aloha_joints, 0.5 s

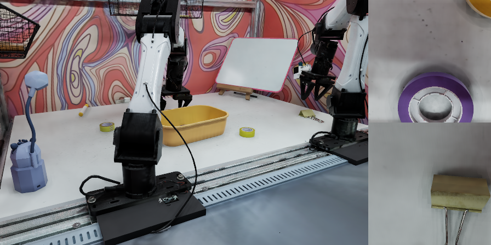R joints -34 82 54 -60 -9 -27, 213 -417 83, 12 10 -99, -13 -98 -12, 57. L joints -34 133 110 -61 -7 -36, 406 57 36, 16 5 -99, 6 -100 -4, 72. Camera -461 437 320, 85 -42 -32, -45 -89 0
[-0.595, 2.314, 1.916, -1.057, -0.128, -0.635, 0.78, -0.601, 1.437, 0.946, -1.042, -0.160, -0.473, 0.62]

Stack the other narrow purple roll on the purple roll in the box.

[-0.590, 2.313, 1.771, -0.868, -0.139, -0.628, 0.75, -0.601, 1.437, 0.946, -1.042, -0.160, -0.473, 0.61]
